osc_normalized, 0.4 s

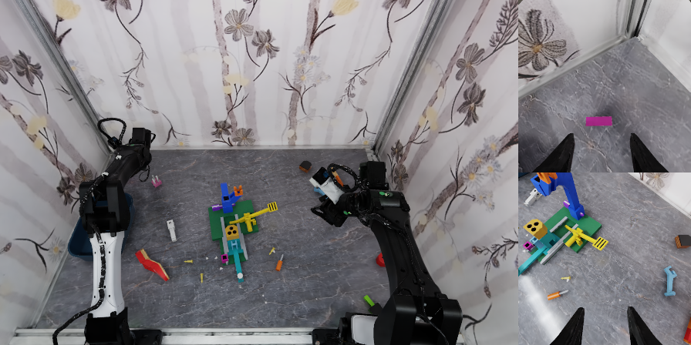R 314 -235 219, 46 54 -71, 77 -64 0, 38. L 590 444 68, 37 61 -70, 84 -54 -2, 50. Camera -128 -65 903, 64 0 -77, 0 -100 0

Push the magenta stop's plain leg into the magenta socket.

[0.000, 0.000, 0.000, 0.000, 0.000, 0.000, 0.14, 0.027, 0.039, -0.082, 0.000, 0.000, 0.000, -0.14]
